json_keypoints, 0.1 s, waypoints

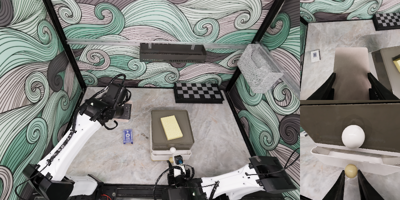R 125 -65 107, 89 22 -39, 24 -97 0, 28. L 299 181 290, 62 -11 -78, -12 -99 5, 58. Camera -144 60 877, 66 -1 -75, 2 -100 2
{"right": {"points": [18.2, -91.5, 154.6, 119.5, -41.6, 107.5, 131.1, -88.1, 107.5]}, "left": {"points": [225.6, 194.3, 383.6, 294.8, 142.4, 291.7, 304.0, 219.7, 288.0]}}

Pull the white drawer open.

{"right": {"points": [-28.3, -99.2, 174.3, 62.7, -62.7, 101.9, 70.9, -104.7, 103.6]}, "left": {"points": [225.8, 193.8, 383.8, 295.4, 144.6, 291.7, 304.1, 216.9, 288.6]}}
